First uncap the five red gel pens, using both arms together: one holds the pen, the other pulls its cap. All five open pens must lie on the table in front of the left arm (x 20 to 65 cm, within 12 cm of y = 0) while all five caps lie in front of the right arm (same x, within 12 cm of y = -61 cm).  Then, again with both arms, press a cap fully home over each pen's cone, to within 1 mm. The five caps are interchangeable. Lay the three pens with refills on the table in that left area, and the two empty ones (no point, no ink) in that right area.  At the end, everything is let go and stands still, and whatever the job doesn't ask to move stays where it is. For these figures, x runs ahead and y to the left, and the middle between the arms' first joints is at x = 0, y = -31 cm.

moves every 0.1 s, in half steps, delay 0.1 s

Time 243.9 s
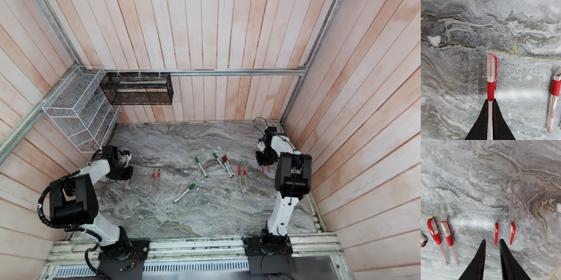C551 R569714381502600509600498504024 L394715364504595530600496500008

R504500499 L491536478487490504493
L492532480489492502493
L494518487494494503493
L494504497
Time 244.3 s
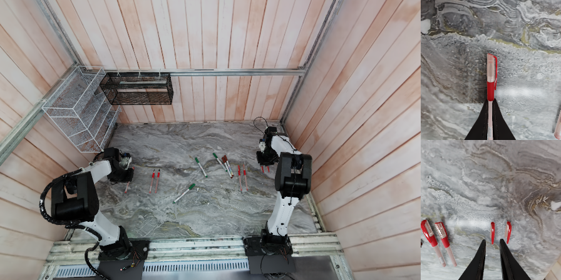C551 R571714380505600508600495502024 L393719361502597525600497503008

hold
hold
hold
hold
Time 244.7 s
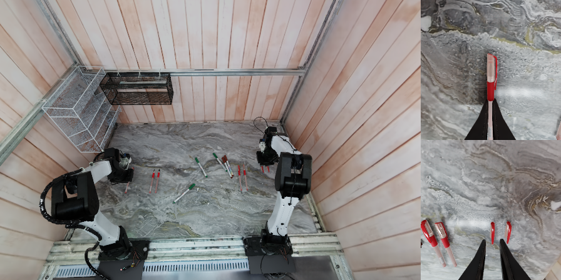C551 R571714380505600508600495502024 L392719361501597526600498504008

hold
L501490499503500500517
L501480499506500500517
L500472500510500502514
L500460503513500502500
